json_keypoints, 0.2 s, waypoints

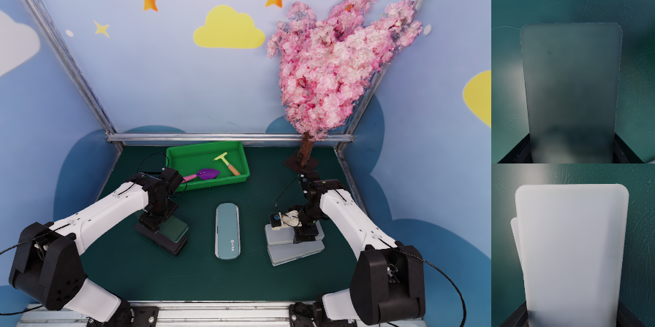R 236 -235 103, -6 25 -97, 99 11 -3, 68. L 281 233 101, 11 24 -97, 87 -50 -3, 68. Camera -58 -57 808, 65 -2 -76, -1 -100 1
{"right": {"points": [243.2, -264.3, 218.7, 192.1, -239.5, 104.1, 279.8, -230.0, 101.1]}, "left": {"points": [268.6, 204.3, 216.6, 319.3, 211.0, 99.5, 243.4, 254.6, 101.9]}}

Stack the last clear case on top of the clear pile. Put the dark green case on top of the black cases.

{"right": {"points": [226.3, -276.5, 218.7, 185.2, -253.9, 102.9, 253.4, -239.8, 102.4]}, "left": {"points": [254.6, 217.6, 213.2, 301.9, 226.6, 97.8, 241.6, 261.5, 96.9]}}
